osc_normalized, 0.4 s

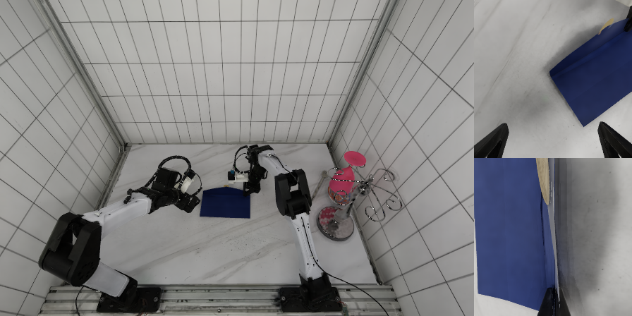R 413 -97 21, -23 37 -90, 97 -2 -25, 3. L 354 141 99, 49 -34 -80, -57 -82 0, 92. Camera -124 -60 898, 65 0 -76, 0 -100 0

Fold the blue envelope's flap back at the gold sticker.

[0.020, -0.007, 0.053, -0.002, -0.040, -0.001, 0.01, 0.007, -0.002, 0.005, -0.005, -0.005, 0.003, -0.99]
